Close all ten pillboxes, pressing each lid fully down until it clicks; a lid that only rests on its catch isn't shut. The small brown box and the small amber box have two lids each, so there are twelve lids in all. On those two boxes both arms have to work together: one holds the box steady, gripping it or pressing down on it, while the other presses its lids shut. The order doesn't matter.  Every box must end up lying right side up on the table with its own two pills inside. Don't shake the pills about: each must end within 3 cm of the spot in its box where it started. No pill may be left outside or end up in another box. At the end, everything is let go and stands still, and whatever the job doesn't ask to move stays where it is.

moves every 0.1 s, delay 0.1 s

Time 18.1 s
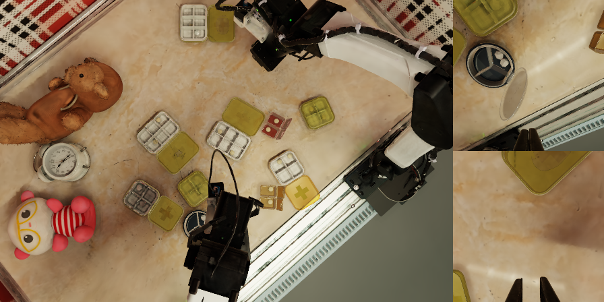C584 R518697333469594511563511577017 L496685227501600500599499514000

R471495522510480512500 L499503492501487500500
R474495520509483511500 L499503492501489501500
R476495519509482512505 L499503492500488501500
R477495518510479513500 L499503493500486501500
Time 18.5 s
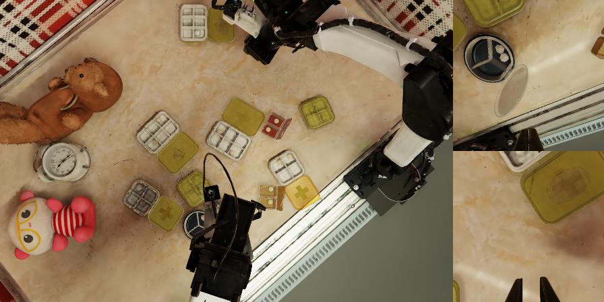C584 R513697336461592511549510587018 L497685226501600501597499525000

R478495517511477514500 L499504492500484501500
R479495516511475514500 L499504491500483501500
R480494513511474514500 L499504491500483501500
R481494512511474515500 L499504492501483500500
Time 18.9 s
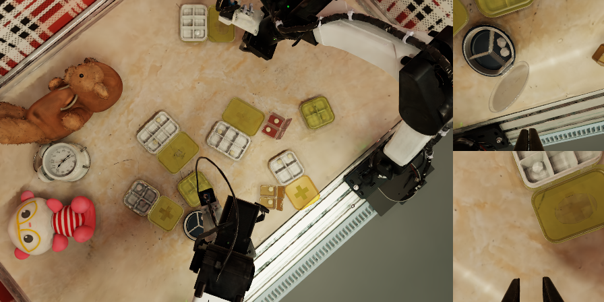C584 R510697338453588508531508595022 L498686225501600501592499538000

R482495512511475515500 L499504492500485501500
R483495513511476514500 L499504492500486501500
R484497514509481512500 L499504492500489501500
R485497515507486511500 L498505491500492501500
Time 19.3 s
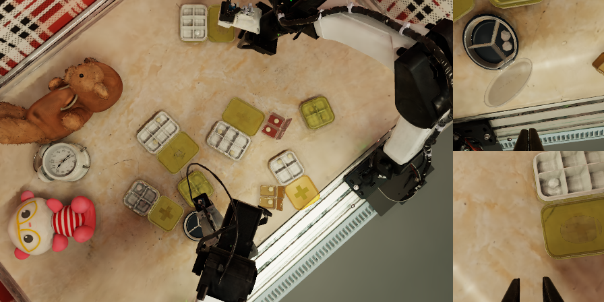C584 R508697340445583503510503599022 L498686224500600501586499551000

R487496513506491509500 L497504491500495501500
R489496510504494508500 L497503493500497501500
R490496509504495507500 L497502494
R490496509503496506500 L497502494
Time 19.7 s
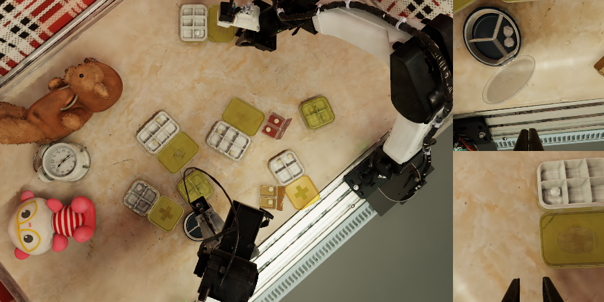C584 R507697341442581501502501600022 L499687223500600501584499555000

R491496509503497506500 L496502494
R491497509502498506500 L496502494
R494498507502498505500 L496501495
R495499505501499503500 L497500498
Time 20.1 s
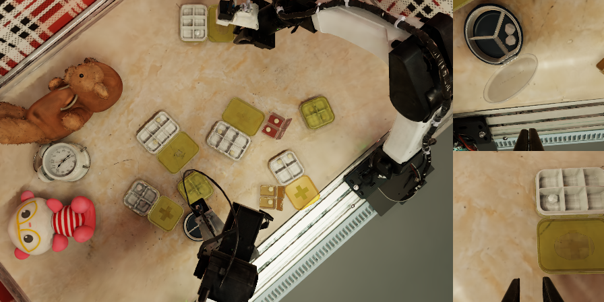C584 R506697342439580501501499600022 L498687222500600501583499555000

R497498502 L498500499
R498498501 L498501499
L498501499
L498500499
